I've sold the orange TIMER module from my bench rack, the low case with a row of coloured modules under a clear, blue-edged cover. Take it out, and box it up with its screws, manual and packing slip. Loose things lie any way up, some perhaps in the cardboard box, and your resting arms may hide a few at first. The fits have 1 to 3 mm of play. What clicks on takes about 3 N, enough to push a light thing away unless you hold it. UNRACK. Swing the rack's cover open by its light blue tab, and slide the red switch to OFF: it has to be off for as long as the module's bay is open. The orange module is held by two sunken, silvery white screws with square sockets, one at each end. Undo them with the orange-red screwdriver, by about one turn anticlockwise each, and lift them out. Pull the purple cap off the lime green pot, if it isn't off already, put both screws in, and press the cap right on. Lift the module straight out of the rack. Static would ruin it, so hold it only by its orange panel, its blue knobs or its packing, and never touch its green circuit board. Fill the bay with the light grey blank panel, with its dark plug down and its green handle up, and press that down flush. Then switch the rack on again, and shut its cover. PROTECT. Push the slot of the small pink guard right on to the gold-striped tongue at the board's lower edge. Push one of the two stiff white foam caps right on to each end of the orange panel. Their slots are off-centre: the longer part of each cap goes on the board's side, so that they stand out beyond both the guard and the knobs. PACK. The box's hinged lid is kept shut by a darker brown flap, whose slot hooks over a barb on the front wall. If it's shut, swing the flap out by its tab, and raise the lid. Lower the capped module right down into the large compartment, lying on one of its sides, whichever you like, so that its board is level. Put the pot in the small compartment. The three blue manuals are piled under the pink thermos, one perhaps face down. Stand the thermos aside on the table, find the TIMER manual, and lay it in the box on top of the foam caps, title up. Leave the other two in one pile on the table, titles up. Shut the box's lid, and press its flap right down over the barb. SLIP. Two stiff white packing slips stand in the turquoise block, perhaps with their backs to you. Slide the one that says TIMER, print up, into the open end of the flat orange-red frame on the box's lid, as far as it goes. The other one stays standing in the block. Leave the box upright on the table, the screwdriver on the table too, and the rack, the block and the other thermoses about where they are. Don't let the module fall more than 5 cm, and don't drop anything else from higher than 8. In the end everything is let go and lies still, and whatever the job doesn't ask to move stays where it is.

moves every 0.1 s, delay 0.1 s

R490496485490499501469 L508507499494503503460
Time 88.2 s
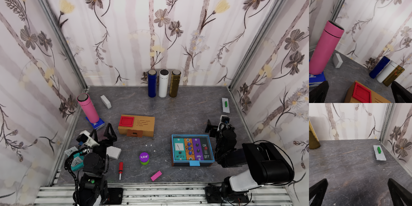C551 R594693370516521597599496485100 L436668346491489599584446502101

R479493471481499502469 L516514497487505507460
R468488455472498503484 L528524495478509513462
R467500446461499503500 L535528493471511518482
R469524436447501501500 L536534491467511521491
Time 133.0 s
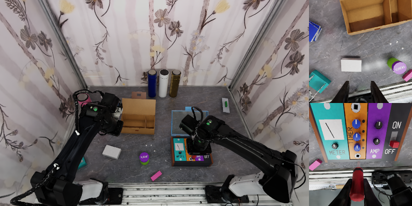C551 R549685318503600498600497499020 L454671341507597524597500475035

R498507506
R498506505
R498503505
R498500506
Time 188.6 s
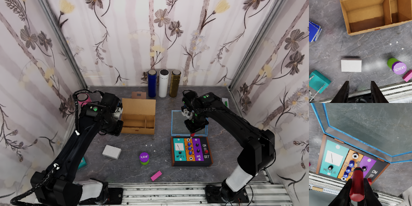C551 R551682346502600499590498544020 L454671341507597524597500475035

R496495504
R496496503
R497498501
R498500499
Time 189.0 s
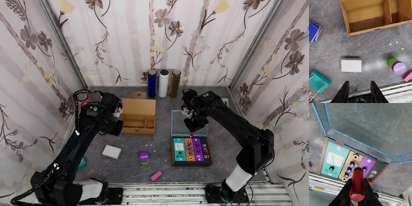C551 R550680347502600500590498543020 L454671341507597524597500475035

hold
hold
hold
R503497503502495504490
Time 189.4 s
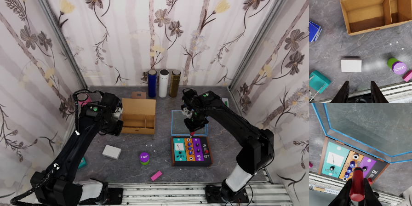C551 R550680347502600500590499543020 L454671341507597524597500475035

R506494506505489506490
R514487511511478510490
R519481514517469514490
R520473517522462517490
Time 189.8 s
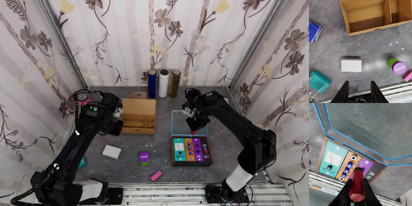C551 R555679349494600503585503553020 L454671341507597524597500475035

R516468522525458519490
R509465530525459523490
R504464535523460526490
R501460544521468534490
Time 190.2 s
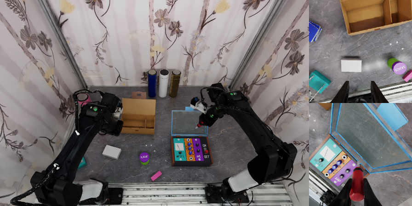C551 R562671355474595516567506574020 L454671341507597524597500475035

R498456553519476540490
R503466555514488543490
R507473554509497545490
R514492549507510540490
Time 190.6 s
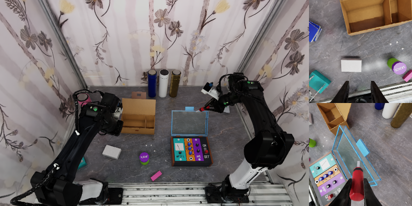C551 R568662373441577524553515583019 L454671341507597524597500475035

R520507550507519534490
R521525548510521525490
R522536551514521517490
R520538557519514512490
